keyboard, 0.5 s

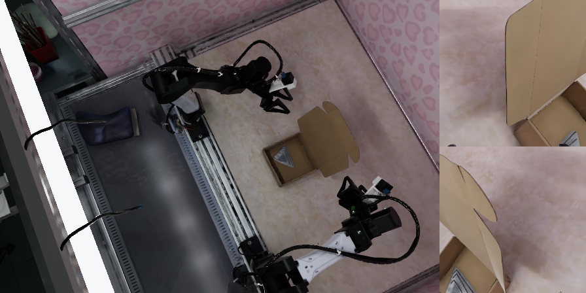R 429 1182 142, 11 56 82, 82 41 -40, 61. L 241 1252 433, 84 35 -41, -27 -38 -88, 62. Camera 1386, 0 98 22, 100 0 0

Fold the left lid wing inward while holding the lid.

R> d1
